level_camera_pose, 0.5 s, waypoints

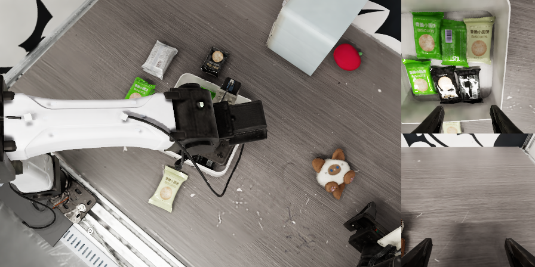R 391 710 -10, 58 49 65, 76 -2 -66, 85. L 18 662 152, 10 98 15, 89 -2 -46, 54. Camera 763, 0 97 24, 100 0 0
R598678247558549565576498434085 L505665288510598515589498454054

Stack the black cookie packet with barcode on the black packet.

L505665288508598518590501456056
